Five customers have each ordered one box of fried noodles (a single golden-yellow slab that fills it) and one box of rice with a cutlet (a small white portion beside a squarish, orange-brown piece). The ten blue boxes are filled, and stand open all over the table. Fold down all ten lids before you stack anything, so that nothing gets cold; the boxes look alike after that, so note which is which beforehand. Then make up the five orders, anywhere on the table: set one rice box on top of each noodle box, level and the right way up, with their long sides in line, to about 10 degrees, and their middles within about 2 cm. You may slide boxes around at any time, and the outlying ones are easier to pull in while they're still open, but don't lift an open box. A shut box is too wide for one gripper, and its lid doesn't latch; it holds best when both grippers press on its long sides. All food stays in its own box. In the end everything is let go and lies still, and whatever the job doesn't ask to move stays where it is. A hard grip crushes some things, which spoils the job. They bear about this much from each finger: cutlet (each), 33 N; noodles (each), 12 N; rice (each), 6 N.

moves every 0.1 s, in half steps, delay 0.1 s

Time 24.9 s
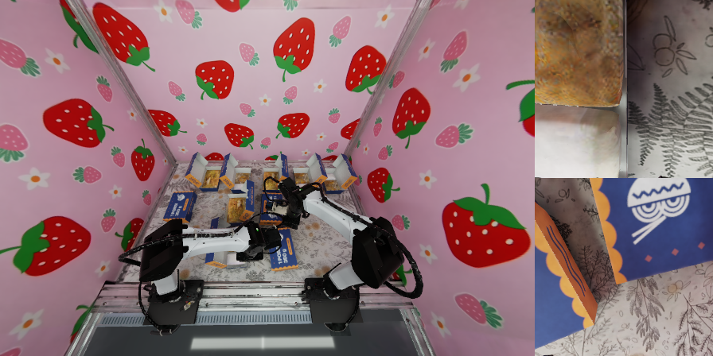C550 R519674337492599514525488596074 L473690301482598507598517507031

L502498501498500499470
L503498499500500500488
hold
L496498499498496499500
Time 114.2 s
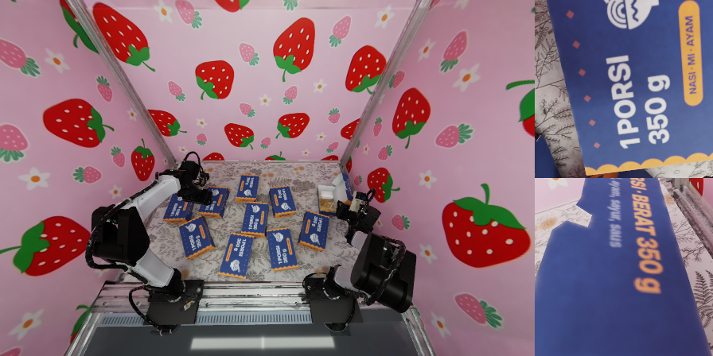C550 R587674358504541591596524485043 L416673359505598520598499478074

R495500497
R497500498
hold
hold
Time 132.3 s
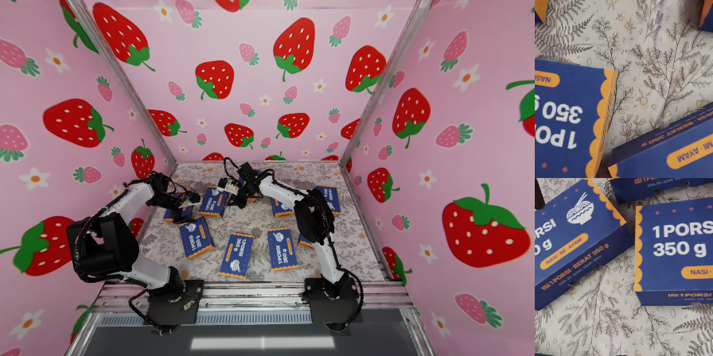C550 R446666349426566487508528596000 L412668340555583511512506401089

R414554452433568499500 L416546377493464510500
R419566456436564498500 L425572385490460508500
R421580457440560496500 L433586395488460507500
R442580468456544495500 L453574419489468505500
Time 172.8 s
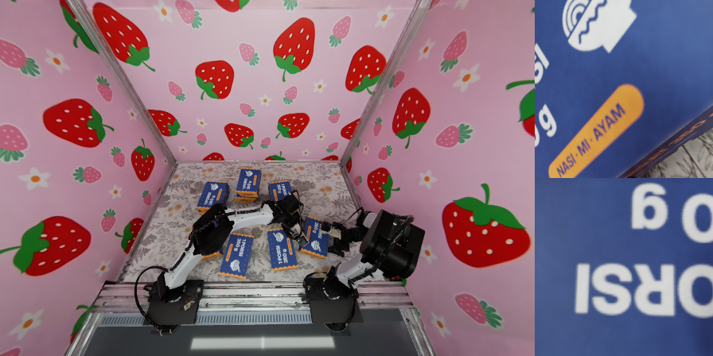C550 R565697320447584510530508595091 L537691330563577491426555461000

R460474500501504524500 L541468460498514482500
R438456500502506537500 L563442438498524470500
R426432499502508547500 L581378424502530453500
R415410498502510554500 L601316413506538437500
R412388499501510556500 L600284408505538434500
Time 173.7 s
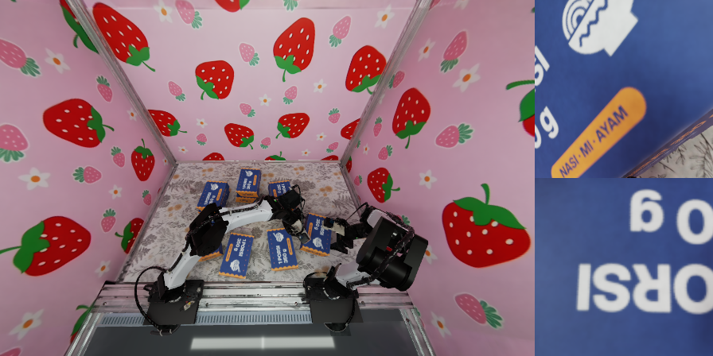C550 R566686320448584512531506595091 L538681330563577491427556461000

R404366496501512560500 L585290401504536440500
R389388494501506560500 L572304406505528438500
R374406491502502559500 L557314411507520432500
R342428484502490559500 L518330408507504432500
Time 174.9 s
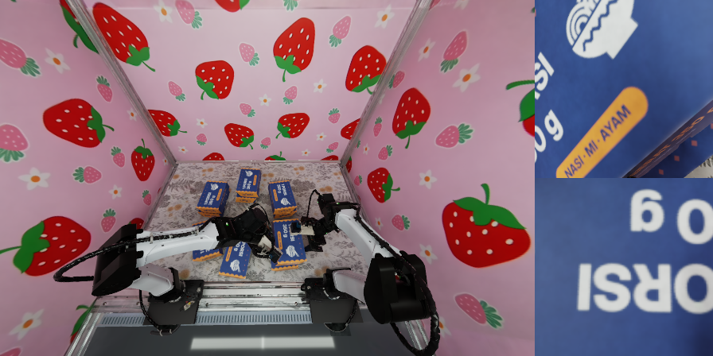C550 R528676313447584490490505599091 L499670311563577514446555436000

R399490500497490551500 L573408503521500432500
R422488501496496550500 L587412514523504436500
R430482504500496548500 L589414518521506439500
R455492503501498532500 L554456512515504462500
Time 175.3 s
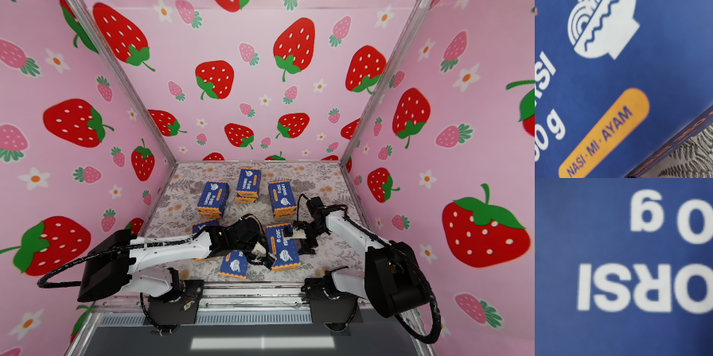C550 R523683312448584485486508599091 L494676308561577517450555433000

R479506503500502514500 L517500507507500486500
R493508503499502504500 L497516505504496498500
R509514504500504493500 L476532503499494512500
R510506507502502497500 L483516503501496506500
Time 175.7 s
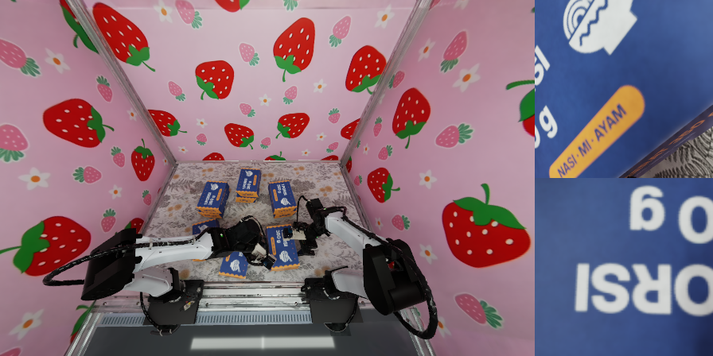C550 R523685311448584486486509599091 L494680308561578518450554433000

R511500509504502501500 L491498503503498499500
R522496510 L484490502
R532492509 L476488501
R533470508 L469474499
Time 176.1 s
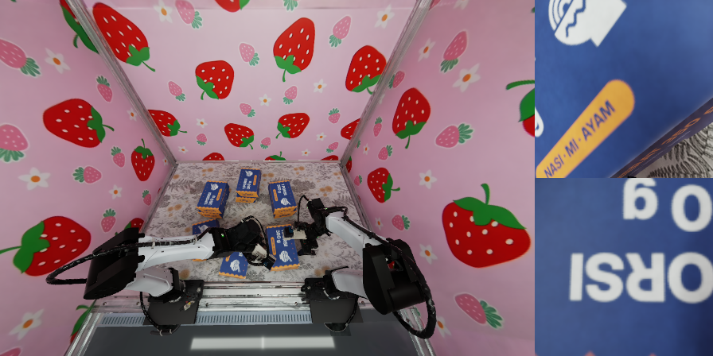C550 R525685312448584486488509599091 L493681308559579518450553432000

R529448507504494501500 L466462497
R518420505504494501500 L472446498
R514406500503494499500 L477438499
R508432491 L486450500
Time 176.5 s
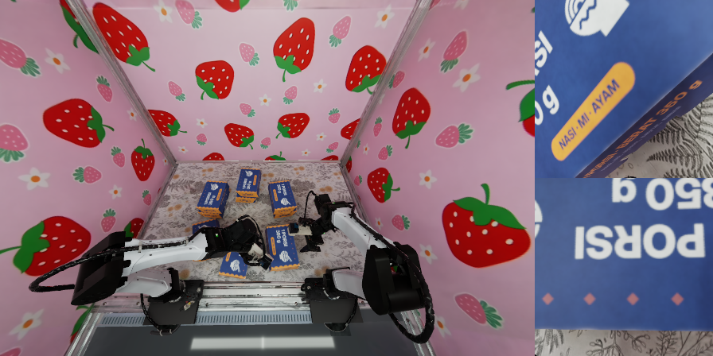C550 R529677314447584488488507599091 L490676308559578518450554432000

R509464487 L490464501
R508490484 L490480501
R507496493 L489488502
R506496499 L493484503
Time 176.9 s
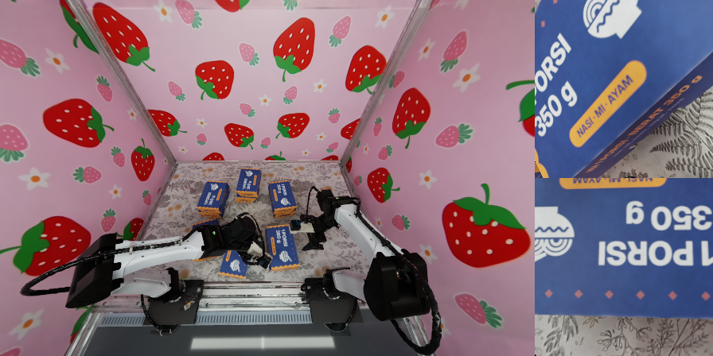C550 R529671313447584486487508599091 L490673307559579518450553432000

R506496502 L495482504503502495500
R505496503 L496482502503502495500
R504496505 L497488501
R502498504 L499496497
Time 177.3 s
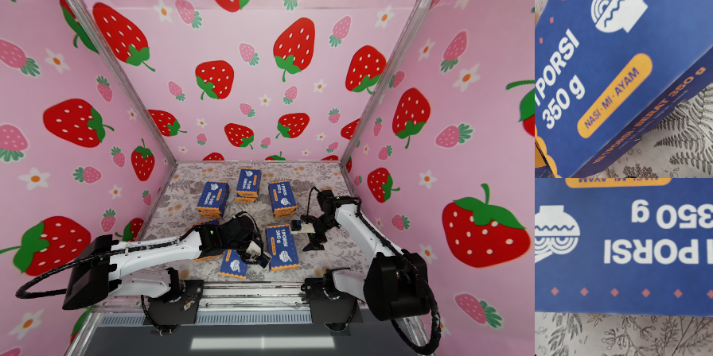C550 R529671313447584486487509599091 L489671308560578519450555433000

L499504497
L499504497
L498504499
L498504499
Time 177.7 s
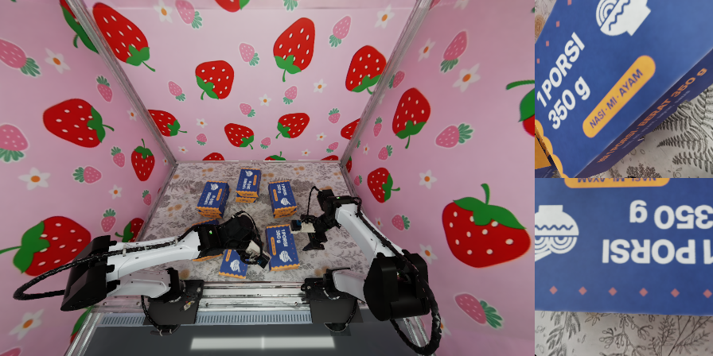C550 R529670313448584486486508599091 L489670308561577519450555433000

L498504499
L498504499
L498504499
L498504499
L498504499
R489490502504492501460 L477508492493504510540
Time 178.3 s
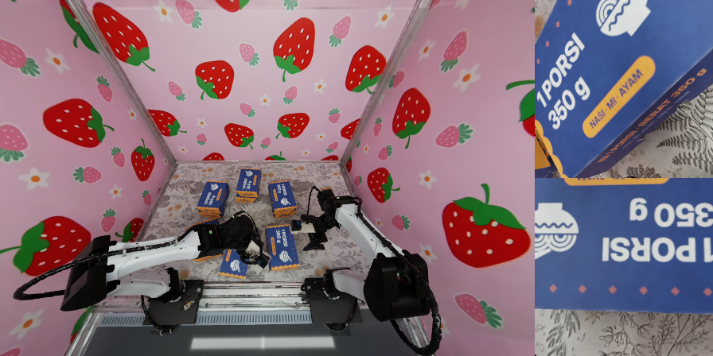C550 R530670313448584486486508599091 L489670308561577519450555433000

R476480503507482500460 L454512486489506519540
R438462514518458502460 L413506486483508532540
R404450518524440504460 L385494486478508536540
R372462523527428506460 L361484489474502536540
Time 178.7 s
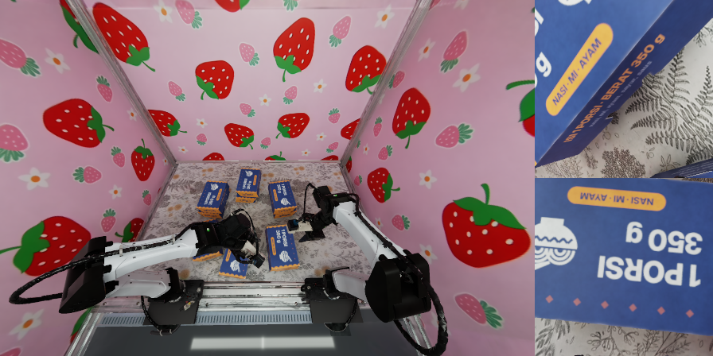C550 R524666315449585486474500597033 L481673307552584514445546430056

R355478526527426506478 L347482488469498532525
R347496528529432507500 L341490483461490529509
R339504532531438511500 L340492480456484526500
R337506536533446515500 L350490480452474518500
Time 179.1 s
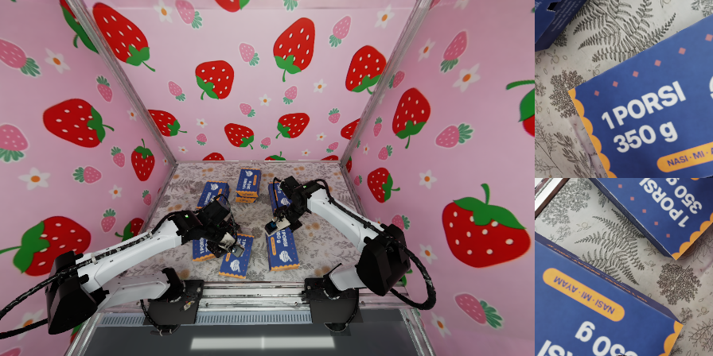C550 R500661317454586478438487577000 L457670311539592506447528420090

R332504540534450518500 L357488480447468511500
R333518542534456520500 L370486486451458498500
R334532541535460523500 L379486491455452492500
R345562539535466523500 L385506496464446481500
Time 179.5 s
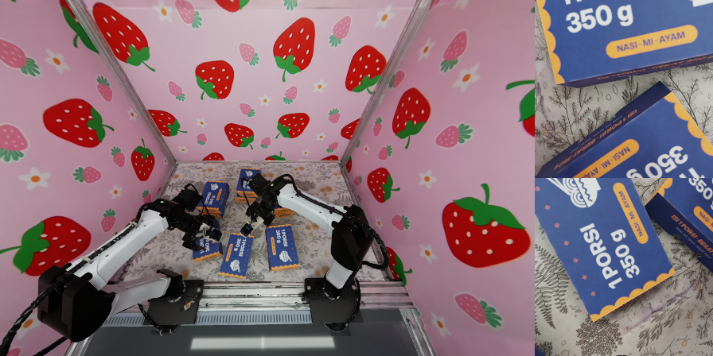C550 R475662322453585478421471554000 L432670314535594497471507404090

R350584535534470525500 L390520504476442475500
R362594531531474523500 L396544501482444469500
R367596530529476522500 L406566493482446466500
R396574522522482517500 L437560490482462469500
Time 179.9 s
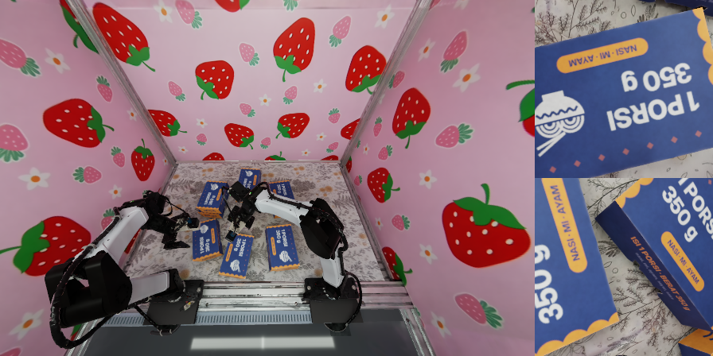C550 R455675325450584481417459537000 L411675316545589502512496401090

R422556516516488513500 L461544491486472474500
R453528510511494509500 L489518495492490483500
R468512508507496507500 L504506493496498488500
R478510504506498506500 L513498492497502491500
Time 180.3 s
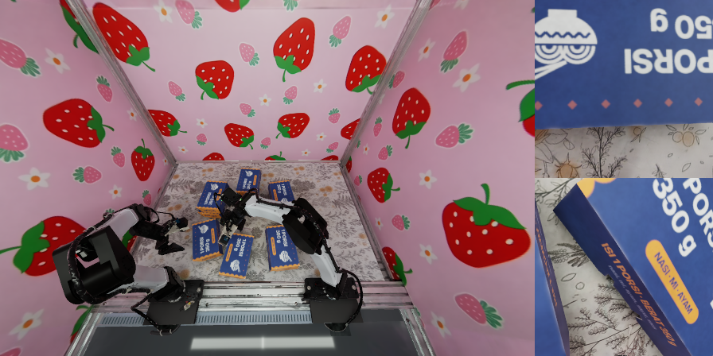C550 R445683326447583483417453530000 L402682316553585505528488405090

R482510502 L514496490495502489500
R483514501 L515496488494502491500
R487514498 L515496488492500490500
R488514497 L513496487492500490500
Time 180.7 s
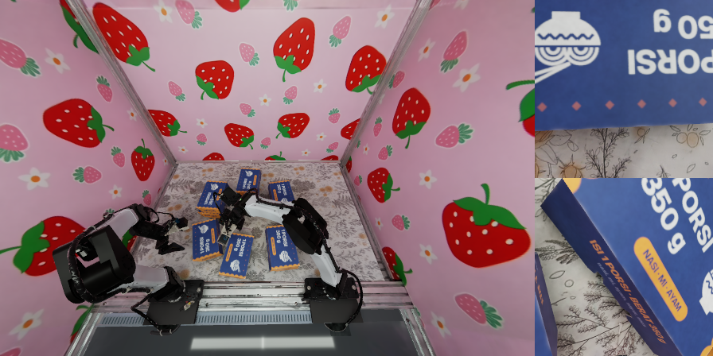C550 R444683327446582484417451528000 L402682316553584506527489404090

R492512497 L511498488493500493500
R496508499 L508498491495500497500
L504498493
L502498497
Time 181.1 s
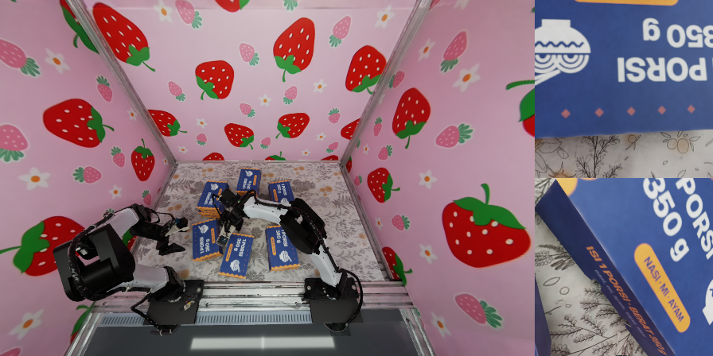C550 R443684327446582484417451528000 L403682315556583503526486405090

hold
hold
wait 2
R499510502 L494520508503500502500
R495518504501500503500 L488540514507500504500
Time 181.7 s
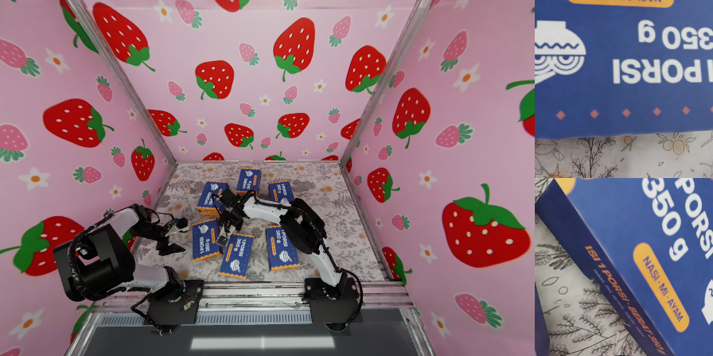C550 R443684327445582484418451527000 L403682315556583503526485405090

R493534503 L493560517507498504500
R493544500 L497572519507498504500
R493546493498500499500 L506564521505498503500
R492544487496500495500 L514552522505498503500
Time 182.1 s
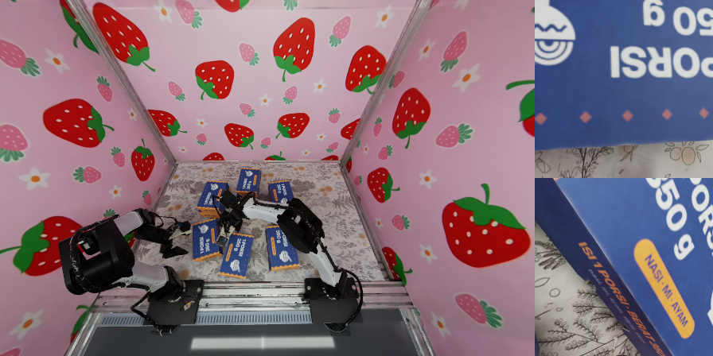C550 R441688328444582485418449527000 L404690314557582502527484405090

R492528487 L514534522506500502500
R493516488 L512520515504500501500
R493502496 L504512515
R494496501 L501508513
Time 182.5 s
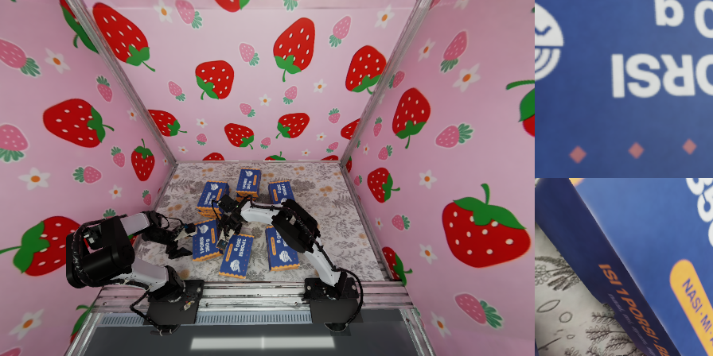C550 R440693326447583483417452526000 L407695315557582502526484405090

R496496502 L501506510
R497496501 L499506509
R496496499 L500506507
R497498501 L500506507
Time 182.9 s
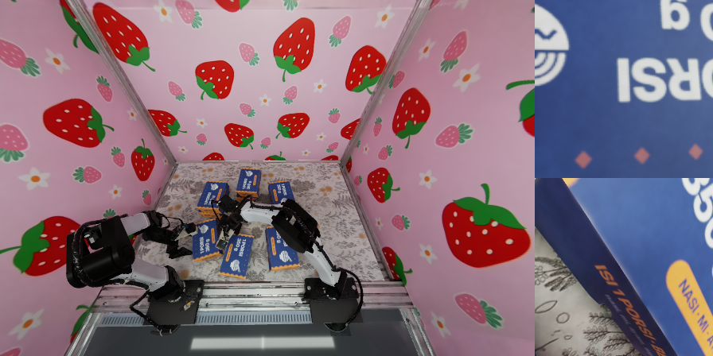C550 R440693326446583483417451527000 L407695315556582503526485405090

L498506506
L499504504
hold
hold
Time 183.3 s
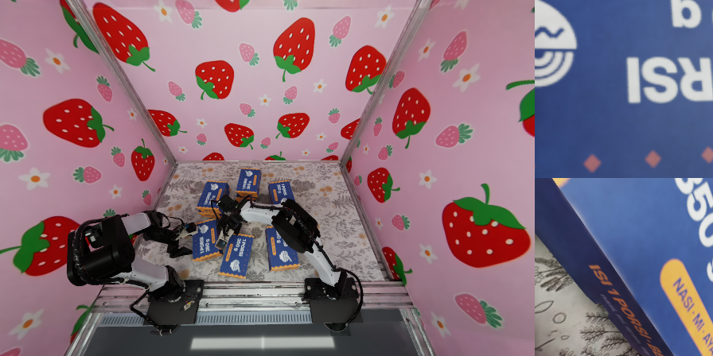C550 R440693326446583484417451528000 L407695316556583503527486405090

hold
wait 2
R492500497 L509500501
R484500494 L518500505
R481500492501498503500 L520500506501500498500
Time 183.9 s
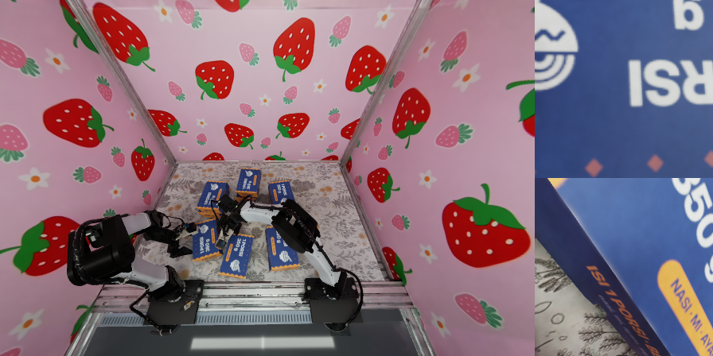C550 R439693326446582484417451528000 L408696316556583503526485405090

R485502490499498504500 L514498507502498497500
R485498490498498506500 L512494508504496493500
R477494487498496511500 L516490508504496491500
R451466472499488523500 L535470509504496476500
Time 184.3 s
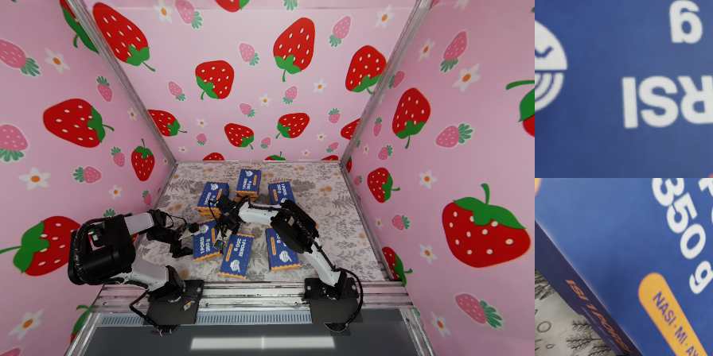C550 R438693326445582484418451527000 L409696316556583502526485405090

R426438456500480536500 L555448510505494463500
R407382448503474553500 L567424511504492455500
R388326438505468568500 L577402510505490446500
R389296431507466569500 L580376510505490446500
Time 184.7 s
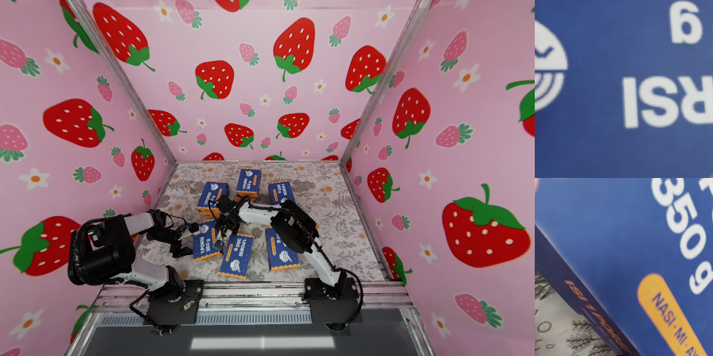C550 R438693326446582484417451528000 L410696316557582502526484405090

R391268430507466572500 L584358508504490443500
R394262428507466569500 L584344508505490441500
R400270426505466565500 L584342508505490441500
R399282428505468565500 L584348510507490442500
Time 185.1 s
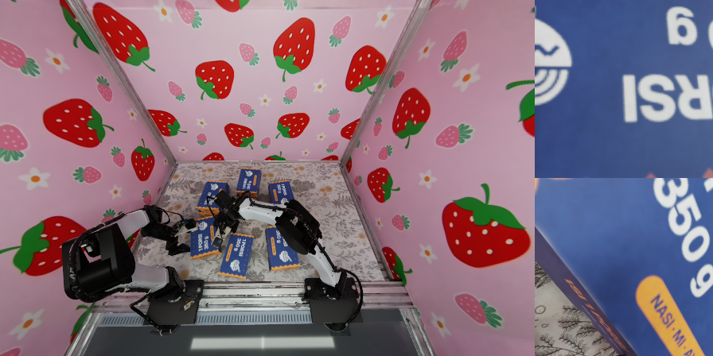C550 R438683326445582484418450528000 L410686316556582502526485405090

R398292430506470567500 L584352510507490442500
R411306431508478570500 L598372508510494442500
R422318434509486573500 L613392503510498442500
R459334425508500575500 L647412492510510442500
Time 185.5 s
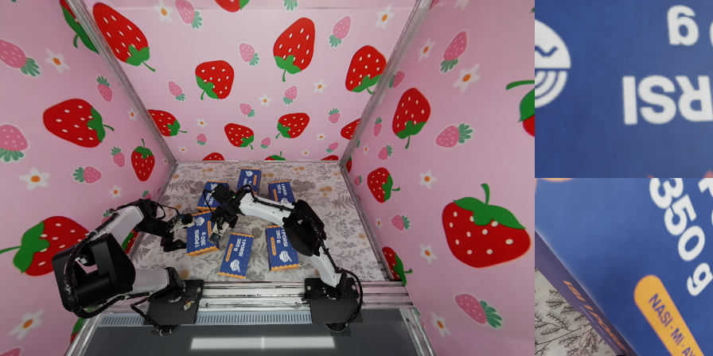C550 R439673326444582486419449529000 L411676317556583502525486404090

R483346424510510576500 L670424486510520442500
R502352422510518576500 L689428479509528439500
R503352435512524575500 L691428480510530437500
R502350446515530579500 L693424484510534437500
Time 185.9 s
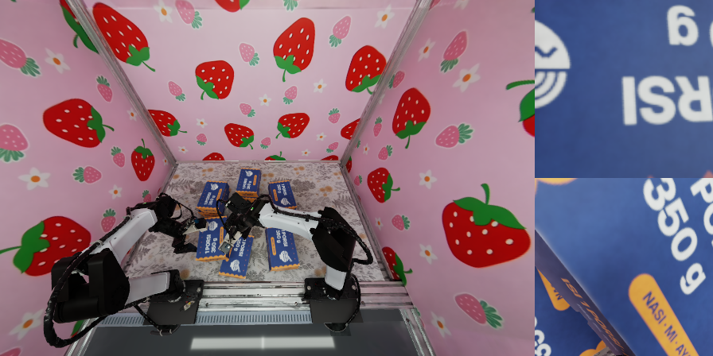C550 R456671316443582494424450542000 L426675312555583492507485401090

R501350455516532580500 L696422486510536437500
R483356467518528582500 L685430489509534436500
R466360482520524583500 L674436491507532435500
R431378502521512581500 L640452502504524436500
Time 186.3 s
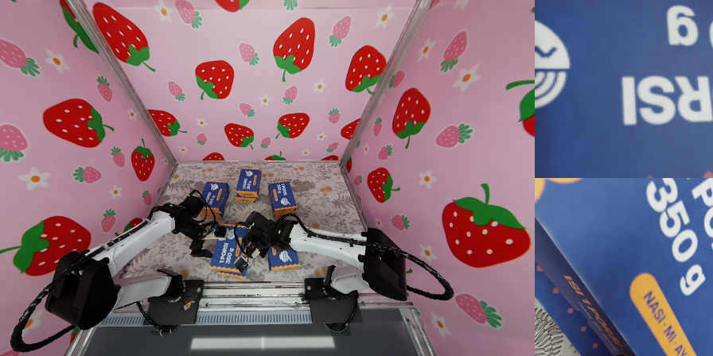C550 R474672304442582505434450555000 L444676306552583480486486402090

R405390516523504580500 L615462507504516436500
R391396526524498576500 L593462511505510438500
R390398528525496572500 L585456513505508441500
R432446520516498544500 L558472514505504460500
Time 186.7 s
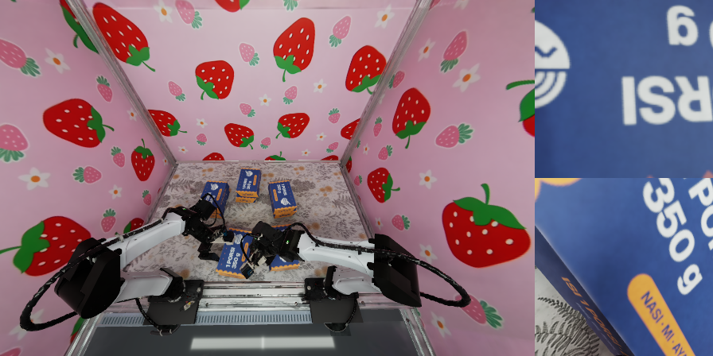C550 R478678301443582508437450560000 L449682305551582476482483403090

R473498511508502517500 L530494513506502480500
R501516506502502501500 L511500509504500493500
R527534499497504486500 L490508508504498505500
R519516501499502494500 L492498512506498502500
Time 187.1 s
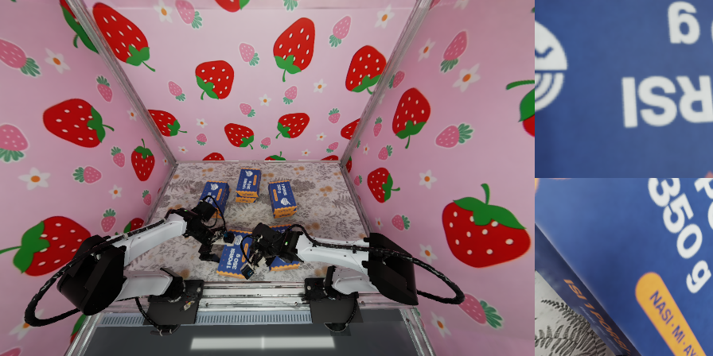C550 R479681301444582508437451560000 L449684304551582475482482403090

R509498504502502501500 L494494516507498497500
R516494501 L483490518508500498500
R524490499 L471486519508500498500
R528478497 L468462515508502498500
